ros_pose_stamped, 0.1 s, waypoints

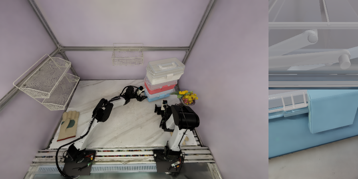R 381 -321 32, 94 1 -34, 1 -100 0, 91. L 501 -179 43, 30 -92 -26, -95 -31 -1, 69. Camera -55 -61 801, 63 -1 -77, -1 -100 1
right_pose: {position: {x: 0.3806, y: -0.3212, z: 0.0319}, orientation: {x: -0.818, y: -0.003, z: -0.576, w: 0.003}}
right_gripper: {position: 0.0912}
left_pose: {position: {x: 0.5015, y: -0.1793, z: 0.0433}, orientation: {x: 0.641, y: -0.468, z: 0.494, w: 0.355}}
left_gripper: {position: 0.0694}

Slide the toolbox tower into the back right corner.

right_pose: {position: {x: 0.3805, y: -0.3209, z: 0.0317}, orientation: {x: -0.821, y: -0.002, z: -0.571, w: 0.003}}
right_gripper: {position: 0.0919}
left_pose: {position: {x: 0.4967, y: -0.2033, z: 0.0308}, orientation: {x: 0.637, y: -0.481, z: 0.478, w: 0.367}}
left_gripper: {position: 0.0691}
